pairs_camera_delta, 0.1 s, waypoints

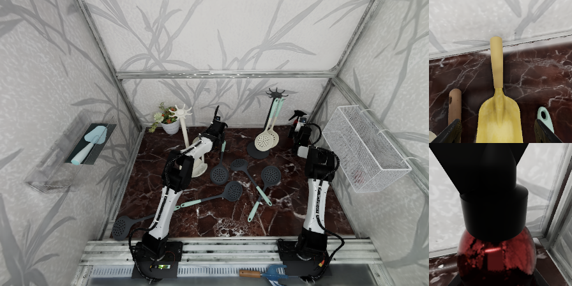R 527 -104 1135, 22 -62 75, 97 16 -16, 50. L 1 -50 1059, 0 -20 98, 99 15 3, 69. Camera 869, -1 -64 -77

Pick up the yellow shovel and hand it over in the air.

R: position x=+4 y=-11 z=-7 rotation rx=+2.1 ry=+0.7 rz=+1.9 grip=-41 | L: position x=-2 y=+3 z=+3 rotation rx=-0.3 ry=-0.5 rz=-0.5 grip=+1
